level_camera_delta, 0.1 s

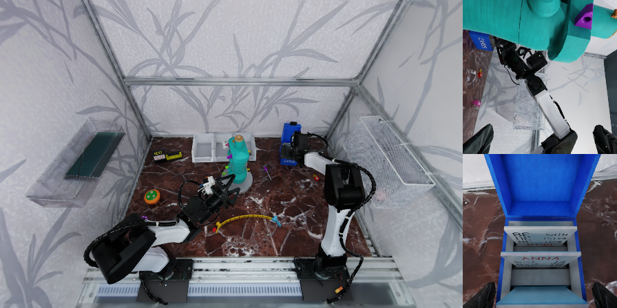R 340 801 669, 9 71 70, 99 0 -12, 88. L 20 657 383, 73 -10 68, -22 -97 9, 88. Camera 887, 1 77 63, 100 -1 0

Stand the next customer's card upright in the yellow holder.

R500500500500500500478 L500500500500500500499
